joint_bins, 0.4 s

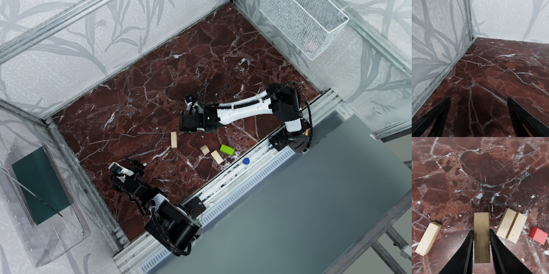R joints 57 113 83 -44 28 60, 303 8 74, 53 -6 -85, -13 -99 0, 23. L joints 17 77 7 47 0 0, 312 395 70, 88 26 -39, 28 -96 0, 92. Camera -10 188 1064, 21 -16 -96, -60 -80 0

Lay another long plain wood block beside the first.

124 133 124 115 135 170 34 128 128 128 128 128 128 255
